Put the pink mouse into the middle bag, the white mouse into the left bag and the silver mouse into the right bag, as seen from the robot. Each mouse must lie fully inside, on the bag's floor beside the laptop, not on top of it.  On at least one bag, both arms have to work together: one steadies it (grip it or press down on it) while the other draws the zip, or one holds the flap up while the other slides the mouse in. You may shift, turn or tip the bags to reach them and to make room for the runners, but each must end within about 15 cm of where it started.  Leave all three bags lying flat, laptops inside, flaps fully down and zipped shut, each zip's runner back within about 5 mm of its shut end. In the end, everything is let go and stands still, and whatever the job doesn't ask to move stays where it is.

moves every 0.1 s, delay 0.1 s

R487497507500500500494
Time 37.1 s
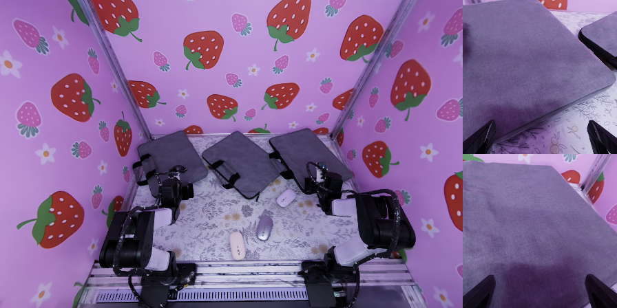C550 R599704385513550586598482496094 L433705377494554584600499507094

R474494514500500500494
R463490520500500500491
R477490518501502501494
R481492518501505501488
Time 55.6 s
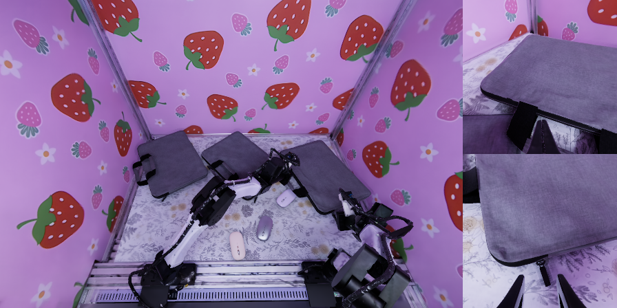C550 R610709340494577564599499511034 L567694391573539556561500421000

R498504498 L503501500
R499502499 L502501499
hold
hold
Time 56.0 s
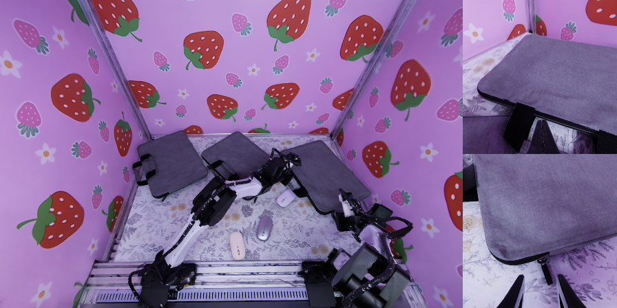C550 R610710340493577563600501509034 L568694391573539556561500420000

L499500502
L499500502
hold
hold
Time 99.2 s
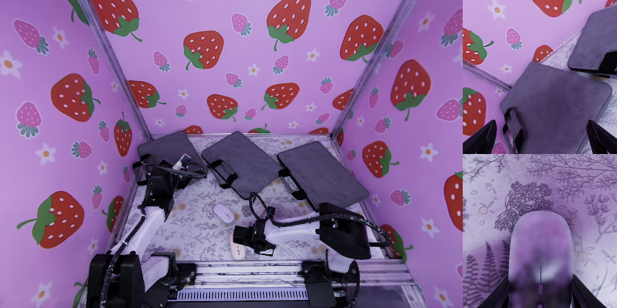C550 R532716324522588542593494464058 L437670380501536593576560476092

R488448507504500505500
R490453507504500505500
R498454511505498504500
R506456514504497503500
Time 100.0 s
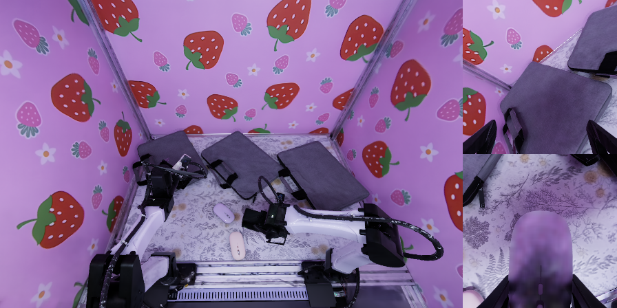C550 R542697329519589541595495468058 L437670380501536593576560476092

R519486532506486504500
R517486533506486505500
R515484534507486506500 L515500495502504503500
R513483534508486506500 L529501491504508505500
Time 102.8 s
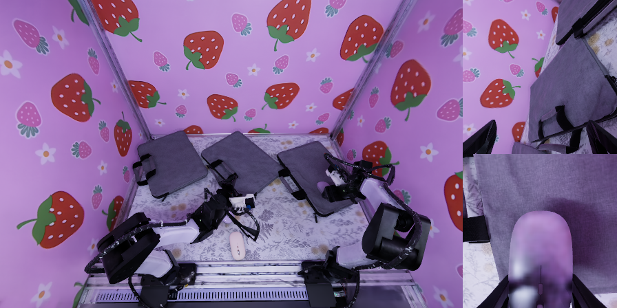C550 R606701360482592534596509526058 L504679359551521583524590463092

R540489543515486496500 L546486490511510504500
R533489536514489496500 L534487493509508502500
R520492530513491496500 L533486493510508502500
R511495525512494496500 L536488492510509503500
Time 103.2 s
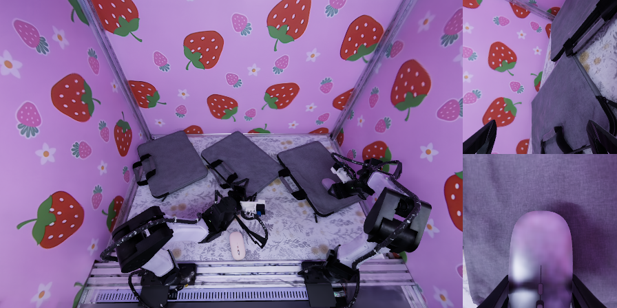C550 R614704365478591535593509535058 L515679356558519579516593466092

R510499525512496496500 L547490488510511504500
R511499525512498496500 L537490490508509503500
R511502523511498496500 L537490490508509503500
R510503522511499496500 L539491489509511504500
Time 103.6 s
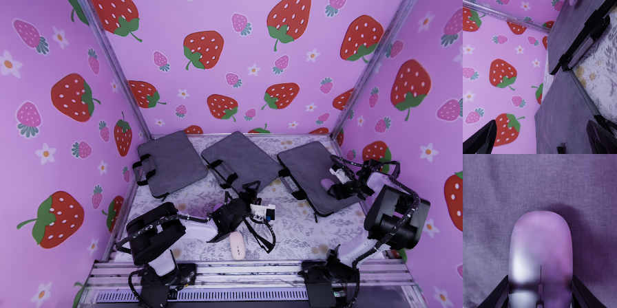C550 R614707366477591535592508538058 L526679353564518575508595471092

R510505522511499496500 L548493486509513505500
R510502521511500496500 L538494487508511503500
R511498522511499496500 L538494487508511503500
R511495523511499496500 L540495486508512504500
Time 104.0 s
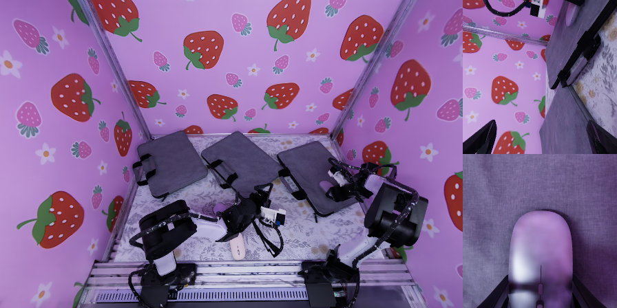C550 R614710366477590536592508538058 L537680350570518569500597476092

R511497521510500496500 L549495484508514505500
R510497520509500496500 L538495485507512504500
R510499518508500497500 L537500485506512506500
R510501517508500497500 L539505484507513507500
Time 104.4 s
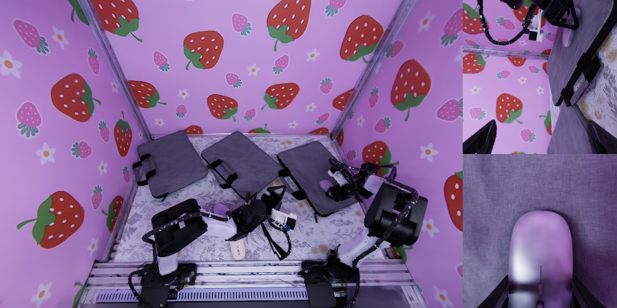C550 R614711367477590538592507539058 L548679347576516563494598482092

R510502516507500497500 L548508483507514509500
R510502515506501496500 L537507484506512507500
R510504514506501496500 L536509485504509506500
R510507512505501496500 L538512486503507504500
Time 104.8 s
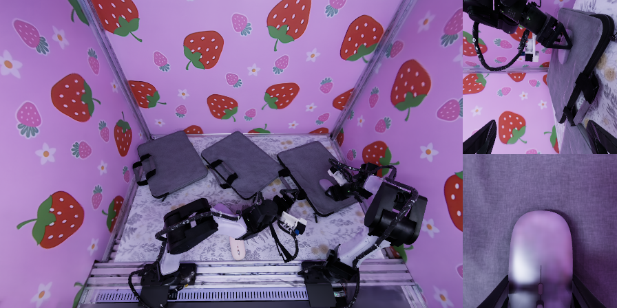C550 R614711368477589540592506540058 L559680344581517556487598488092

R510507512505501496500 L538512487503506503500
R509507510503501496500 L539516487502505503500
R509506509503501496500 L539518489501503503500
R509506508502501497500 L534514492
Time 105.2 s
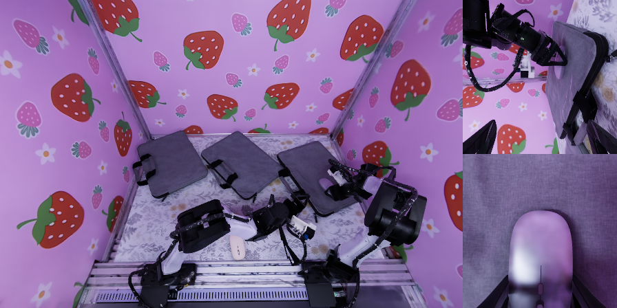C550 R614712369477588542592505540058 L571685341584518552484598490092

R509506508502501497500 L534516492
R509506508502501497500 L534519492
R508506506501502497500 L531516495
R507505503500502497500 L528519494
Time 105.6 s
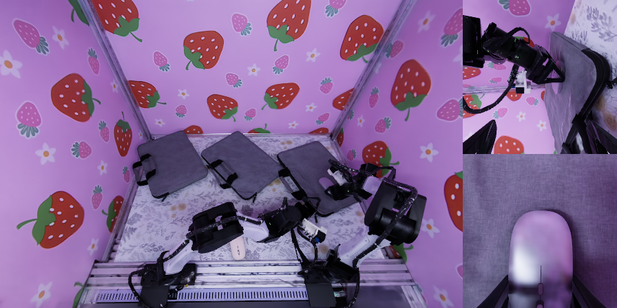C550 R615712371478587544591503541058 L582689339584518550484598491092

R506505501 L524518495
R506505501 L524516496
R505505500 L518514495
R504504500 L513514496
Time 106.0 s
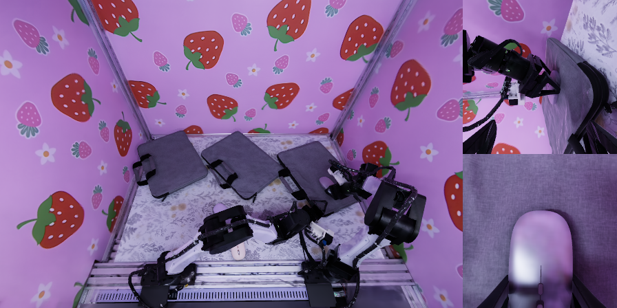C550 R615712372478587545591502541058 L589694339584519551483598491092

R504505499 L509514497499499502500
R504504499 L508514498
R503504499 L506512498
R503504499 L506512498
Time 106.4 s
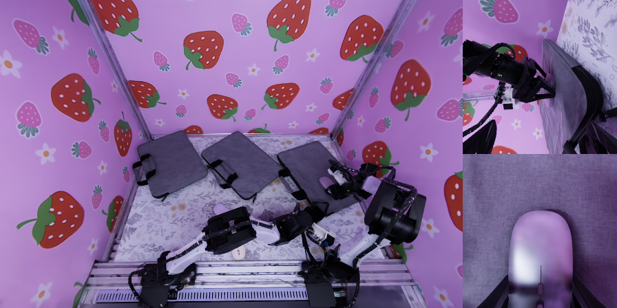C550 R615712372478587545591502541058 L590697339584520551482598491092

R503504499 L506512497
R504504499 L506512498499500501500
R504504499 L506512498
R503504499 L506510498
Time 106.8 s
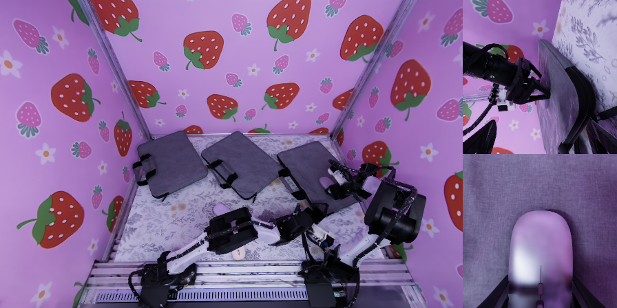C550 R615712372478587545591502541058 L591700339583521551480598491092

R504504499 L506508498
R503504499 L505506497
R503504499 L504504497
R503504499 L504503497
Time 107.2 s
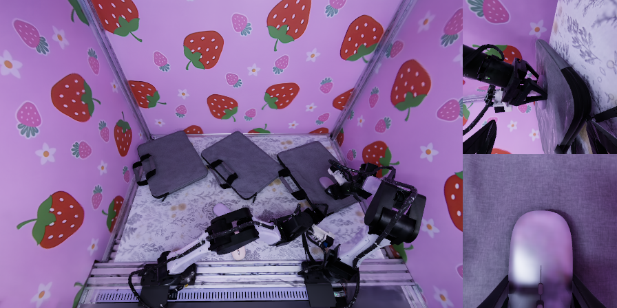C550 R615712372478587545591502541058 L591701339583522551480598491092

R504504499 L504503497
R504504499 L504503497
R503504499 L502503497
R504504499 L501501498
R504504500
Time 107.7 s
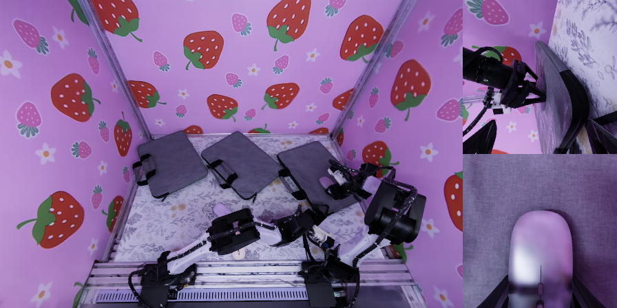C550 R615712372478587545591502541058 L592702338584522550480598490092

R503504499
R503504499
R504504499
R504504499
R503502499
R503500499
R503500499498501499514
R503500499498501499510
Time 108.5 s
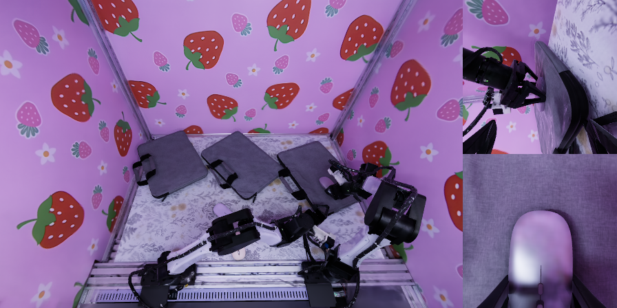C550 R615712372478586545591502541061 L592702338583522551480598490092

R504500499498501499506
R504501499
R504500499
R504500499
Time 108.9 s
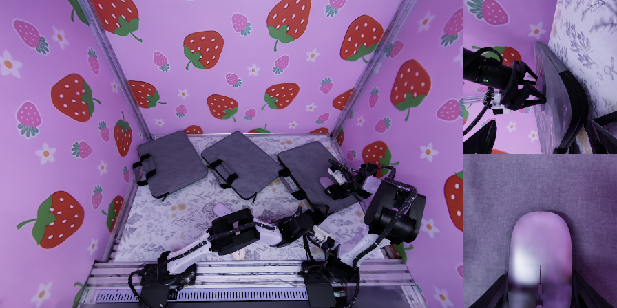C550 R615712372478587545591502541068 L592702338583522551480598490092

R503500499
R502500500505501501500
R501498501512501504500
R499498500518501507500
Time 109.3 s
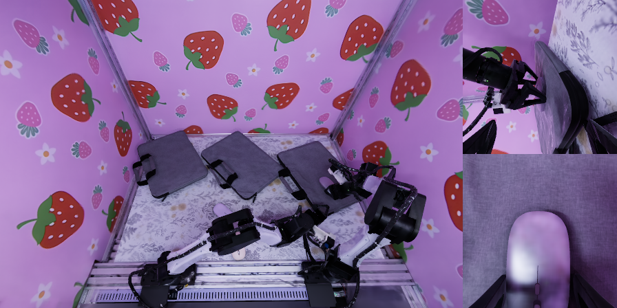C550 R616712372478585547592502540068 L592702338583522551480598490092

R497497500521501508500
R496495502522500508500
R495495503522500509500
R495497503516500507500
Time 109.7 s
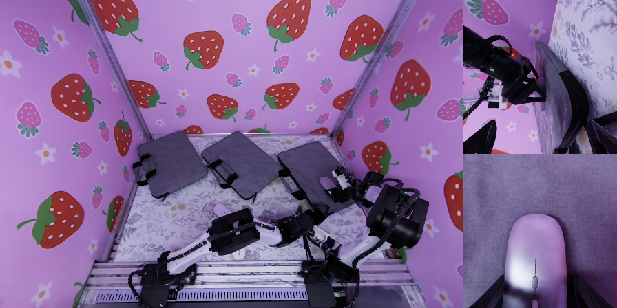C550 R616712372472572564592500539068 L592702338583522551480598490092

R495500503510499504500
R495501502505499502500
R495501501502499502500
R495501500
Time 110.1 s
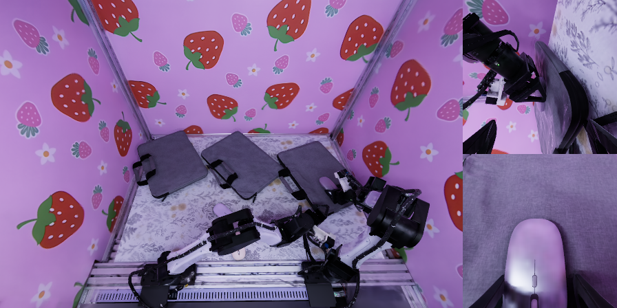C550 R616711373471566569592500539068 L592702338583522551480598490092

R495502499
R495502499
R495502499
R495502499
R496502499
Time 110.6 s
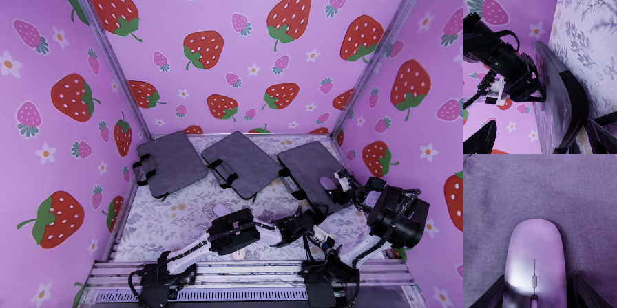C550 R616711373471566569592500538068 L592702338583522551480598490092

R496502498
R496502498
R496502498
R497502498
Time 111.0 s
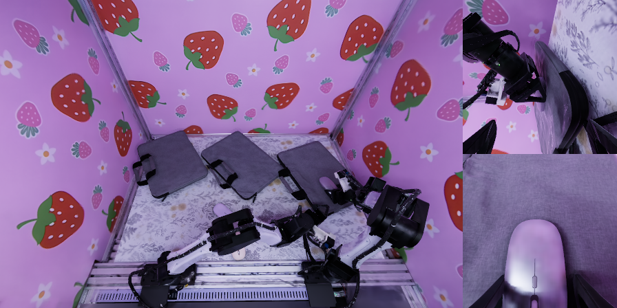C550 R616711373471566570592500538068 L592702338583522551480598490092

R497502498
R497502498
R497502498
R497502498
R497502498500499501494
R497502498500499501494
R497502498500499500488
R498502498499500500488
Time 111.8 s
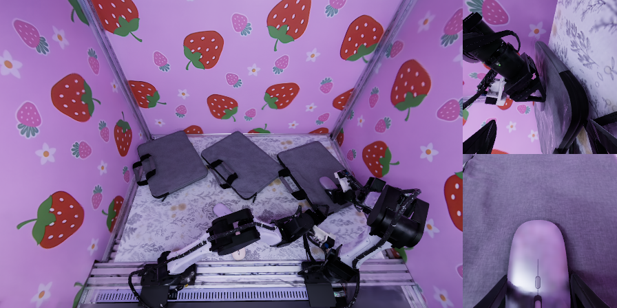C550 R616711373470565570592500539059 L592702338583522551480598490092

R499502498499500500488
R499501498499500500488
R499501498499500500494
R499501498499500501494
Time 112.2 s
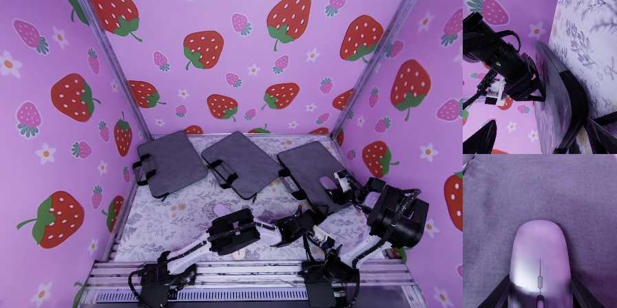C550 R616711373470565570592500539058 L592702338583522551480598490092

R499501498499500501494
R499500499499500500504
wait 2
R500503499 L502503502
R500506499 L504505503
R500509499 L505508504499500501500
R500512499 L505514504
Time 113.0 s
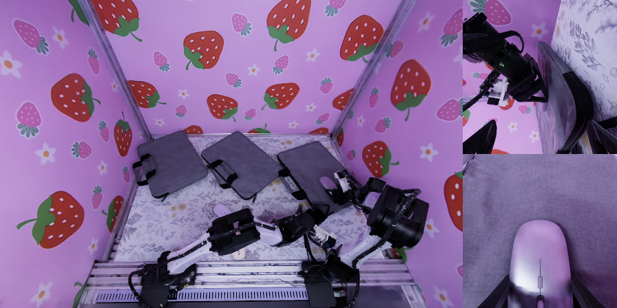C550 R616711373470565570592500539058 L593700339584520551482598491092

R500512499 L503517506499501503500
R500512499 L500518508499501504500
R500512498 L497517511499501504500
R501512497 L495514512499501503500
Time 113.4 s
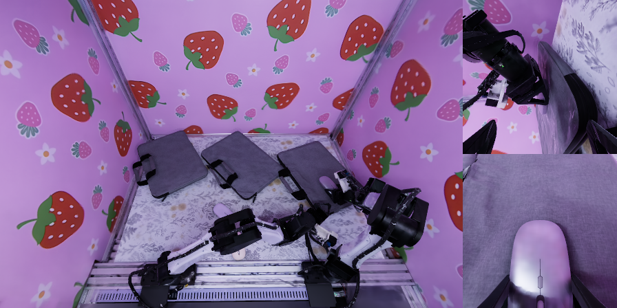C550 R615711373469563571592500540058 L594702341583520551482598490092

R501512497497501499500 L495512511499502503500
R501512497497501499500 L496511510499502503500
R501512497497501499500 L495511510499502503500
R501512497497501499500 L495511510499502503500
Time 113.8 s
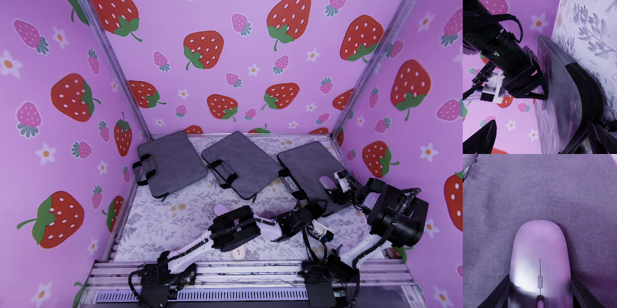C550 R615711373469563572592500540058 L593702345583520552482598490092

R501512497497501499500 L495511510499502503500
R501512497497501499500 L494511511499502503500
R501512497496501499500 L492510514500502503500
R501512497496501499500 L491510518
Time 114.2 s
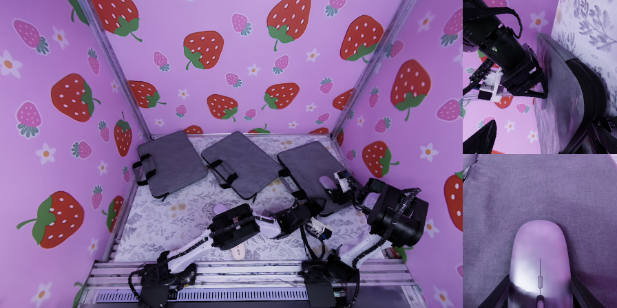C550 R615711374469562572592500540058 L592702346585521549482598490092

R500512496496501499500 L489509521
R500512496496501499500 L489508522
R500512496496501499500 L493508510
R501512496496501499500 L496508504
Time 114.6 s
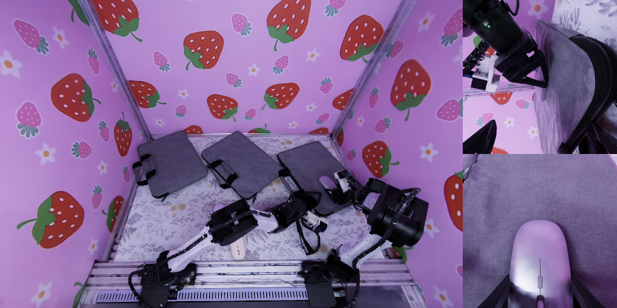C550 R615711374469562572592500540058 L589703355583521552481598490092

R501512496496501499500 L497508502499502502500
R500512496496501499500 L497508502499503502500
R500512496496501499500 L497508503499503502500
R501512496496501499500 L495508506
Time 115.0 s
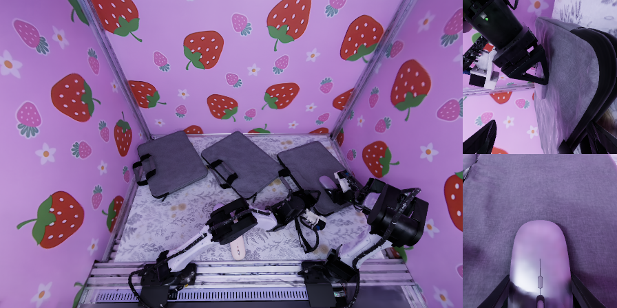C550 R615711374469562572592500540058 L589703356583521551481598490092

R500512496496501499500 L495507508
R500512496496501499500 L496508505
R501512496496501499500 L498507501
R500512496496501499500 L499507498
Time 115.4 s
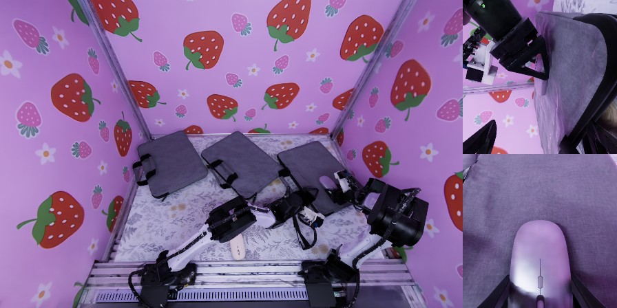C550 R615711374469562572592500540058 L588703359583521551481598489092

R500512496496501499500 L499507497
R501512496496501499500 L499507497
R500512496496501499500 L499507498
R500512496496501499500 L499507498
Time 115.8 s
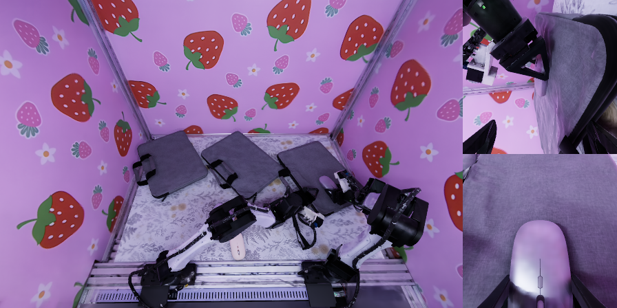C550 R615711374469562572592500540058 L588703358584522550481598490092

R500512496496501499500 L498507499
R500512496496501499500 L498507500
R500512496496501499500 L498507500
R500512496496501499500 L498507500
